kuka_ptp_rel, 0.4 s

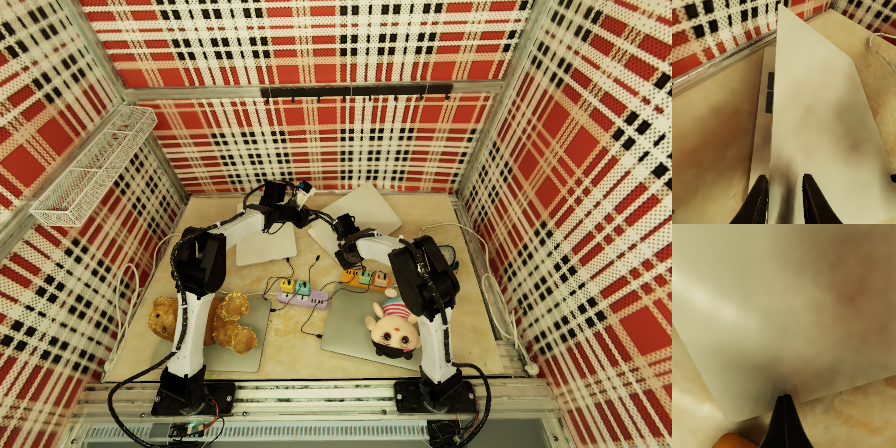R joints 29 116 76 -27 10 -4, 416 -109 31, 42 3 -91, 47 -87 18, 0. L joints -20 134 105 -11 30 10, 548 18 107, 43 -70 -57, -76 -62 19, 25. Camera -130 -71 870, 64 1 -77, -1 -100 -2

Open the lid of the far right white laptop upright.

R: PTP_REL {A1 -0.01, A2 -0.14, A3 -0.45, A4 0.50, A5 -0.25, A6 -0.08}
L: PTP_REL {A1 0.01, A2 -0.01, A3 -0.03, A4 -0.03, A5 0.07, A6 0.02}
L: GRIP(22.7)
